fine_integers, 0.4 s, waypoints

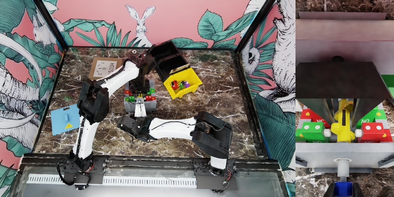R 243 49 74, 75 5 -65, 7 -100 0, 21. L 353 58 74, -2 0 -100, 7 -100 0, 31. Camera -97 6 875, 47 1 -88, 2 -100 0
24287,4869,7418,-28290,-919,-12923,2057,35297,5836,7381,-31388,-1093,329,3083

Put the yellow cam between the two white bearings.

26157,5063,7442,-28292,-792,-13056,0,35288,5842,7371,-31388,-1093,353,3032
